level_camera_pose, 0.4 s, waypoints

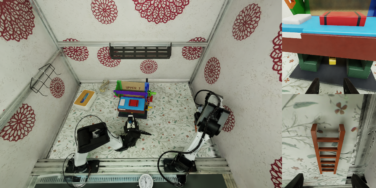R 437 816 389, -3 96 -27, 99 0 -13, 65. L -72 787 418, -4 12 99, 100 0 4, 33. Camera 879, 0 77 64, 100 0 0
R609704347497596473599500487065 L482697354496512599600500504033

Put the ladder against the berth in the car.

R609712344497597474599500487067 L482697354496512599600500504034
